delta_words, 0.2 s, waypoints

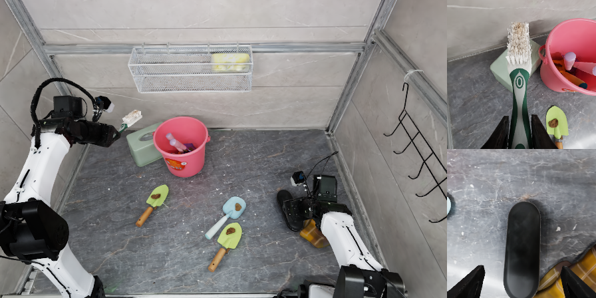R 246 796 424, -15 83 54, 97 0 26, 77. L -375 622 598, 25 73 63, 94 -4 -33, 23. Camera 888, 0 76 65, 100 1 0

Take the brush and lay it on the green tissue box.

R right 0 open 1 L left 6 down 9 away 19 tipaway 2 cw 7 tipright 1 close 23
